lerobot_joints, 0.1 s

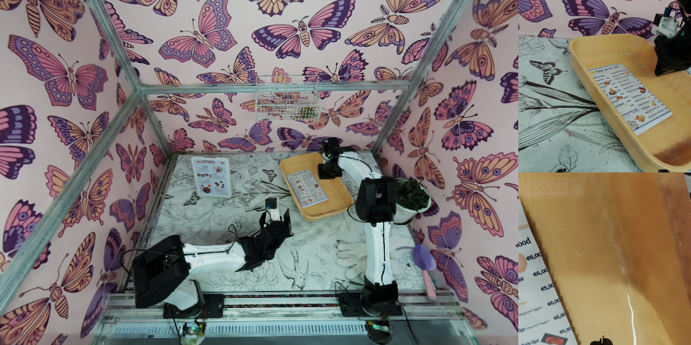R joints 7 136 118 -55 5 7, 529 -251 55, 30 -5 -95, -1 -100 5, 0. L joints -64 85 40 23 -42 -30, 274 -6 179, 90 -33 -28, -26 -93 26, 53. Camera -118 68 880, 64 1 -77, -1 -100 -1
{"right_j1.pos": 7.3, "right_j2.pos": 135.8, "right_j3.pos": 118.2, "right_j4.pos": -55.3, "right_j5.pos": 5.1, "right_j6.pos": 6.5, "right_grip.pos": 0, "left_j1.pos": -64.0, "left_j2.pos": 85.2, "left_j3.pos": 40.1, "left_j4.pos": 23.4, "left_j5.pos": -42.2, "left_j6.pos": -29.7, "left_grip.pos": 58}

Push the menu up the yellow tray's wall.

{"right_j1.pos": 7.1, "right_j2.pos": 137.6, "right_j3.pos": 115.4, "right_j4.pos": -49.6, "right_j5.pos": 3.4, "right_j6.pos": 4.6, "right_grip.pos": 0, "left_j1.pos": -64.7, "left_j2.pos": 95.0, "left_j3.pos": 51.0, "left_j4.pos": 17.9, "left_j5.pos": -49.8, "left_j6.pos": -41.5, "left_grip.pos": 59}
